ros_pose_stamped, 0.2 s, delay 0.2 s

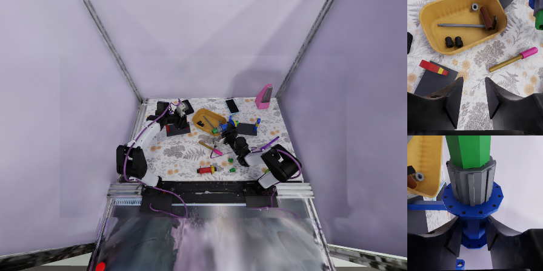R 359 -127 171, 90 44 -5, 4 2 100, 34. L 369 135 188, 41 -74 -54, -83 -55 11, 37. Camera -174 11 958, 51 2 -86, 1 -100 -2
right_pose: {position: {x: 0.3593, y: -0.1270, z: 0.1711}, orientation: {x: 0.384, y: 0.615, z: 0.584, w: 0.366}}
right_gripper: {position: 0.0337}
left_pose: {position: {x: 0.3686, y: 0.1354, z: 0.1883}, orientation: {x: 0.785, y: -0.391, z: 0.398, w: 0.270}}
left_gripper: {position: 0.0375}

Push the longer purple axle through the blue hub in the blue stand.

right_pose: {position: {x: 0.3737, y: -0.1635, z: 0.1831}, orientation: {x: 0.444, y: 0.606, z: 0.538, w: 0.383}}
right_gripper: {position: 0.0000}
left_pose: {position: {x: 0.3993, y: 0.1730, z: 0.1897}, orientation: {x: 0.785, y: -0.377, z: 0.407, w: 0.275}}
left_gripper: {position: 0.0364}
